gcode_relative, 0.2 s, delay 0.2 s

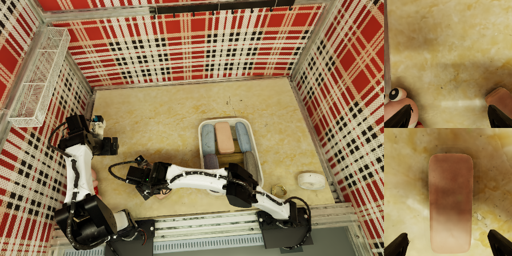R 169 197 82, 30 19 -93, 58 -81 2, 91. L 299 383 172, 41 -3 -91, -5 -100 1, 89. Camera -115 46 977, 51 -2 -86, -7 -100 -2

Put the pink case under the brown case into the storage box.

T1 G91 G1 X13.2 Y8.5 Z-14.8 A0.3 B0.0 C-0.6 S91.9
T2 G91 G1 X0.0 Y0.0 Z0.0 A0.0 B0.0 C0.0 S88.5
